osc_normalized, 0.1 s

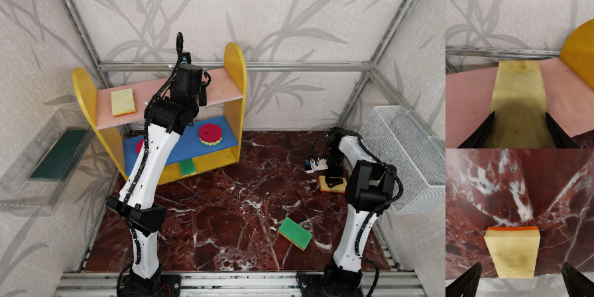R 411 -414 55, -3 -16 -99, 99 -14 -1, 93. L 486 165 464, 94 10 -33, 10 -100 -1, 57. Camera -116 60 879, 64 0 -77, 0 -100 0

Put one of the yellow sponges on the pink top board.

[-0.002, -0.003, 0.003, 0.000, 0.000, 0.000, -1.00, 0.028, 0.027, -0.025, -0.008, -0.003, 0.011, 0.04]
